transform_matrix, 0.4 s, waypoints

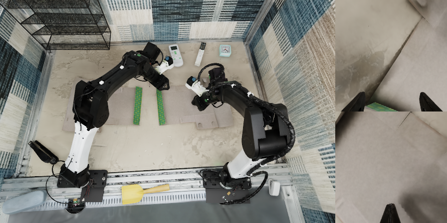R 347 -179 36, 17 46 -87, 72 -66 -22, 0. L 438 -28 49, 6 -47 -88, -73 -62 29, 66. Camera -11 -49 807, 37 0 -93, 1 -100 1
right matrix: 0.676 0.718 0.166 0.347 0.589 -0.662 0.464 -0.179 0.443 -0.216 -0.870 0.036; gripper: 0.000
left matrix: 0.685 -0.726 0.057 0.438 -0.623 -0.625 -0.470 -0.028 0.378 0.286 -0.881 0.049; gripper: 0.066

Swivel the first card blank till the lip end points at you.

right matrix: 0.667 0.727 0.164 0.342 0.598 -0.653 0.466 -0.182 0.446 -0.213 -0.870 0.002
left matrix: 0.689 -0.723 0.058 0.439 -0.621 -0.629 -0.467 -0.033 0.374 0.286 -0.882 0.018; gripper: 0.065
